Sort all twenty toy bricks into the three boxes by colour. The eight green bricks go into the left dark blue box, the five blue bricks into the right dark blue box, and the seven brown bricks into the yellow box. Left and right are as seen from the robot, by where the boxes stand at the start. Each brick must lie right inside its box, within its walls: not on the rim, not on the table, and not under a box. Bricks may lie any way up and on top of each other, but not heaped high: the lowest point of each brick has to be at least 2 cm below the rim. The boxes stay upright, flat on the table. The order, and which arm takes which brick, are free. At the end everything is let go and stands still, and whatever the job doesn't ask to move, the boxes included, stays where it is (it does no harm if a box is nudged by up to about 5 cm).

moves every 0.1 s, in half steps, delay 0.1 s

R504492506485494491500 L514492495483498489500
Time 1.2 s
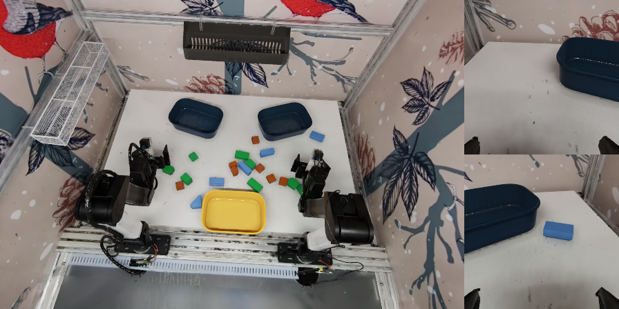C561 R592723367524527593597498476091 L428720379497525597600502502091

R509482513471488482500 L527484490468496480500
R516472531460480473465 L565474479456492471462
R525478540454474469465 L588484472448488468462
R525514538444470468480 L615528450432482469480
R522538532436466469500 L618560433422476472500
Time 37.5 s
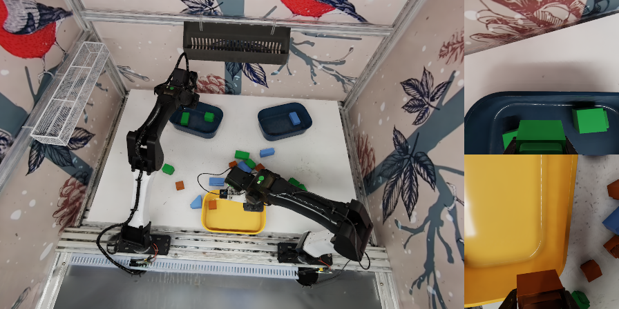C561 R529716320502598522506478597032 L465715437517580557594505466031

L502514496
L500512498
L500512498
L500512500
L502510500
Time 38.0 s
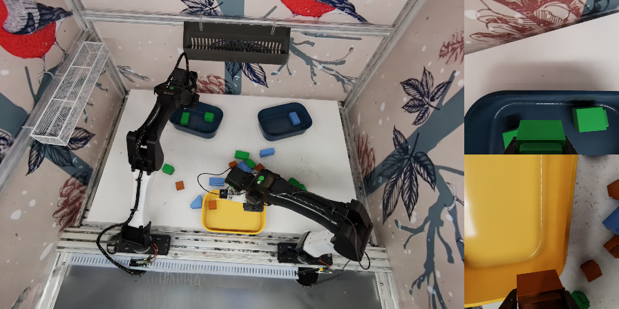C561 R529716320502598522506478597032 L465715437517581557594505466031

L500510500
R500514502 L500522500
R500526502 L500534502494500500490
R500562502 L500570502492500501490
R498590504 L500602504490500503490
R495602508 L500622504490502503490
R487600513 L500628506492500503490
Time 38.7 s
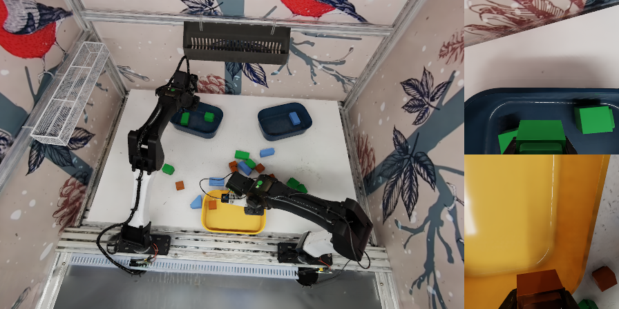C561 R531728318505598520505480598032 L465724436516583554594504466031

R479572518505498508490 L501602508
R479552518505498508490 L501572510
R479526518505498508490 L501540512
R485514513502500506490 L501522510
R493508509 L498518506
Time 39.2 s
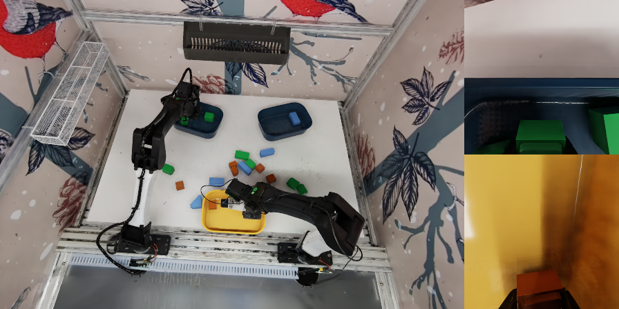C561 R529738319503598521505478598032 L465736437516584552594504465031

R498508506 L498522502
R500508504498500500514 L496524498498500500514
R502508502498500498512 L496524498498500500512
R502508500498500498511 L498522498498500500511
R502506500 L498516498
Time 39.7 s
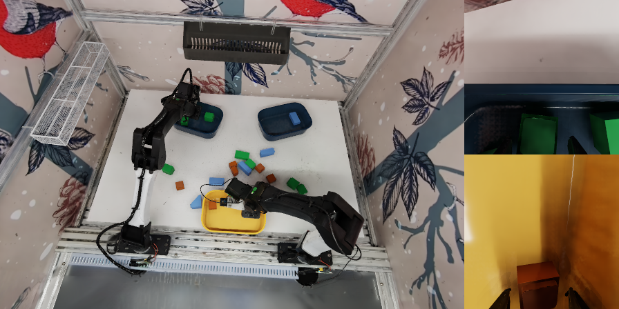C561 R529739320502598522505478597044 L466737437516583553594504466042

L498512500
L498506500
R500486498 L498474498
R500470496 L498444496
R500444496 L495404492494500502500
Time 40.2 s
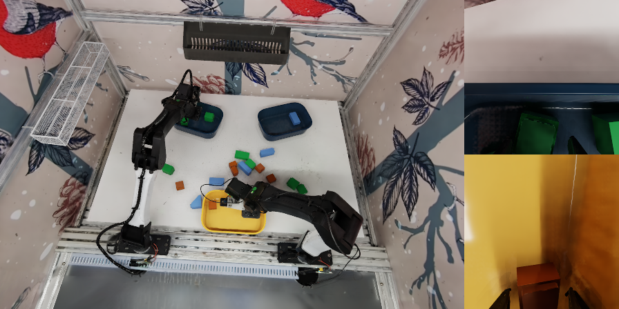C561 R529739320502598521505479598044 L465737437516584552594504465042

R498418500 L495368490494500502500
R503396512501516508500 L484382451484502505525
R513388517497532510500 L471424404471502510525
R538404533491546511512 L453478347455502513514
R555420544487556509512 L445470319459502513500
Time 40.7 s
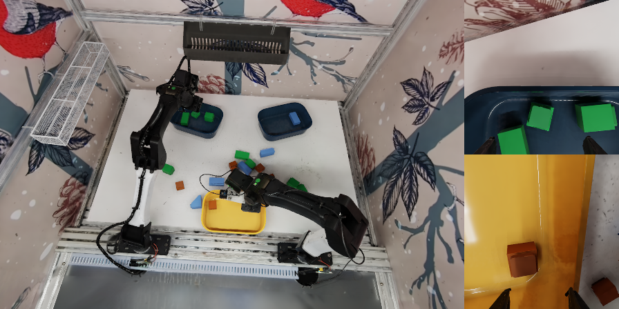C561 R529724324500598520517480597048 L463724431513589544593504464067

R568444553487558509507 L440446314469502510500
R566456557487558509500 L446424329482504507500
R563476562485556509500 L448432341486504507500
R559488566485556509500 L446458335480504507500
R555500566485556509500 L446480329477504510500
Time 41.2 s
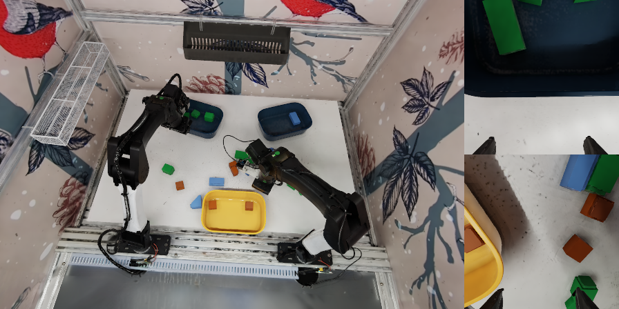C561 R542718337502599513551487585055 L453720399508596526593502463067

R551506567487558509500 L443490326473502510500
R538524553489558509500 L448504335473502510500
R527538542489558509500 L451518349473504510500
R510540523490560507500 L464532390471504510500
R497536518492562507500 L477538425469504510500
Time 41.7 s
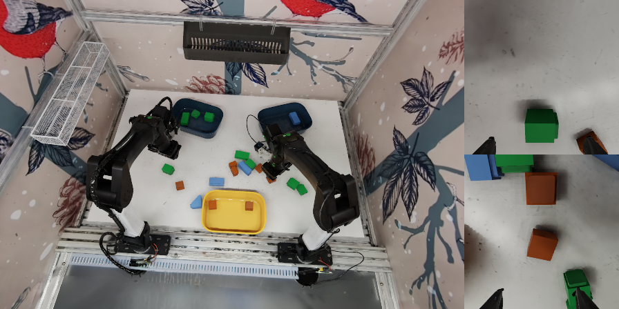C561 R553725348503600501581497559055 L443726367502600507592500461067

R491518513496546504500 L487518461478502508500
R491504509500530504500 L492510469484502505500
R494494506502518504500 L494500472488500505500
R494492506502510504500 L494494474492500503500
R496492504502508502500 L494494474490500503500
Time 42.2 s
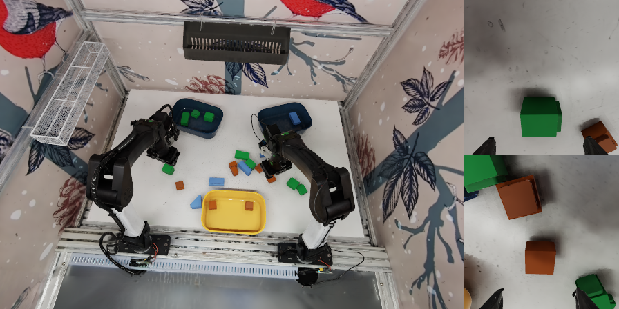C561 R553729349501600499589499545055 L442729365501600502592500460067

R496492504502506502500 L494494474490500503500
R496492504 L494494478492500503500
R496492504 L497494482
R498492504 L497494490
R498492504 L500494494
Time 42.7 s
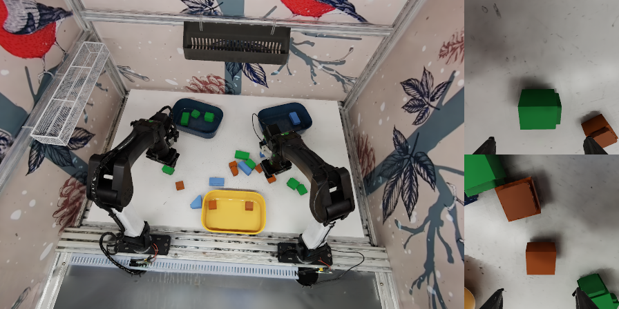C561 R552728350501600499591500542055 L441729362499600498592500460067

R500494500 L500494498
L500494500
L502494502
L502496502
hold
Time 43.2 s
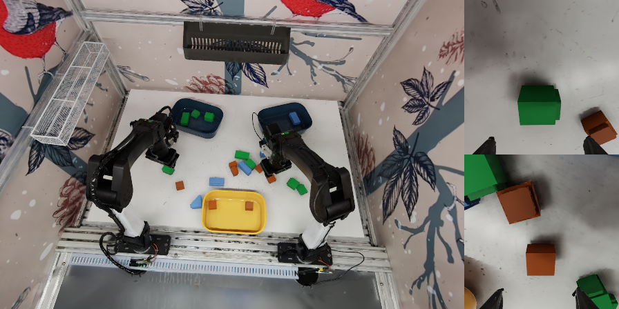C561 R552728350500600500591500542055 L441728362499600498592500460067

hold
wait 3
R500512500 L500514502
R502526498 L498526500
R502556498 L498554502
R504582498 L500574506
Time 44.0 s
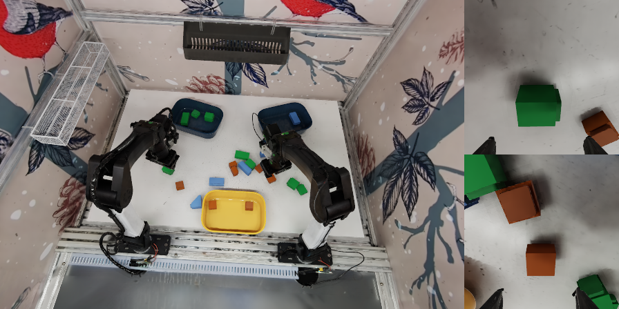C561 R552730349501600499591500542055 L441731360499600497592500460067

R502582502 L501572512
R499572510 L503566518
R497554512 L503546520
R499540508 L503530516
R500530502 L501518512
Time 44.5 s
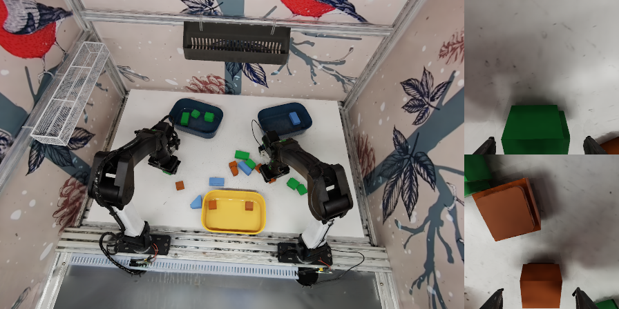C561 R552738350500600501591500542055 L441739361499600498592500460067

R504528496 L501516508
R504528494494500498500 L500516504
R503528492494500498493 L500516502496500500492
R504524494494500498493 L500514502496500500492
R504516496496500498495 L500508502498500500495
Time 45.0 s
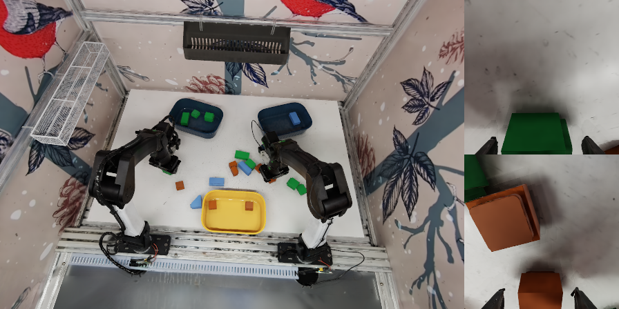C561 R552741350500600500591500541049 L441741361499600498592500460059

R502506500 L500502504
L500498504
hold
R500500498500498500460 L500498502502500500460
R500500498500498500460 L500498502500500500460
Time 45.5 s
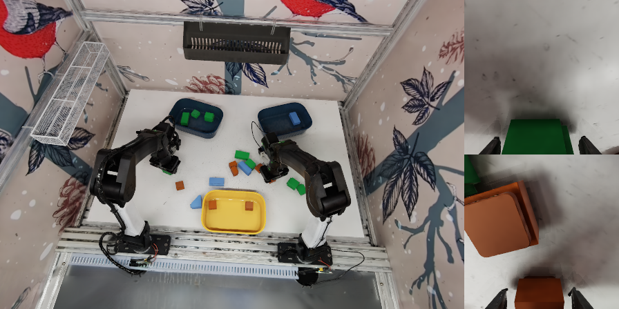C561 R552742350500600500591500541039 L441742362499600498592500460051

R500500498500498500470 L500498502500500500460
R500500498500500500470 L500498502500500500460
R500500498500500500470 L500498502500500500460
hold
hold
R500480498 L500480500
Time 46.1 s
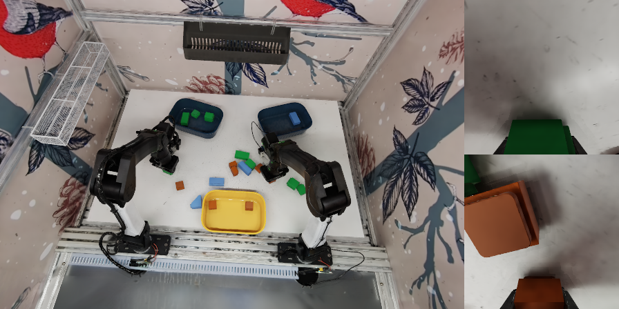C561 R552742350500600500591500542030 L441742362499600499592500460042

R500458498 L500462496
R495418492500490500490 L502428498502500500490
R487380491502480500490 L504400500506500498490
R458356477506464502490 L517374519514498495490
R436354452504454502490 L529362538518498495490
